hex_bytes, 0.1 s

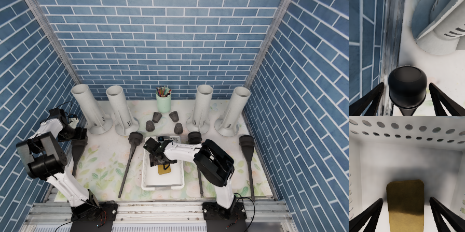R -54 858 381, -5 96 29, 99 0 16, 92. L -561 804 491, -10 96 26, 99 6 16, 92. Camera 881, 1 77 64, 100 -1 0

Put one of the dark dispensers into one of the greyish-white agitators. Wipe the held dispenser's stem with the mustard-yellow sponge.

80080080080080080000080280182A800800800000
